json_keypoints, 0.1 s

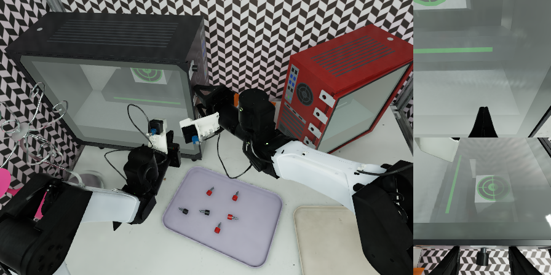R 486 74 279, 69 73 -2, 2 1 100, 56. L 470 169 151, 98 -16 -12, -16 -99 0, 0. Camera 2 -2 725, 62 9 -78, 5 -100 -8
{"right": {"points": [403.5, -12.8, 281.6, 485.0, 74.0, 240.9, 486.7, 74.8, 316.5]}, "left": {"points": [352.1, 188.5, 166.2, 468.1, 159.5, 151.4, 471.3, 179.3, 151.4]}}

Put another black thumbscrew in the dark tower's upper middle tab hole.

{"right": {"points": [409.6, -30.8, 278.9, 488.6, 59.1, 240.1, 487.5, 60.9, 315.8]}, "left": {"points": [355.0, 187.9, 166.8, 471.1, 159.2, 152.2, 474.2, 179.0, 152.2]}}
